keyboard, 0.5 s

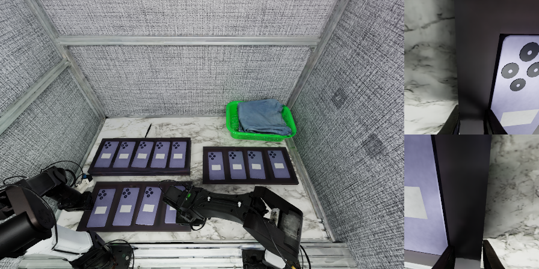R -58 773 181, -15 99 0, 99 15 0, 31. L -492 774 230, 11 99 -3, 99 -11 4, 29. Camera 800, 0 77 64, 100 0 0

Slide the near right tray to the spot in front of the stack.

R> a22 w6 x11 L> a21 f1 w2 x11
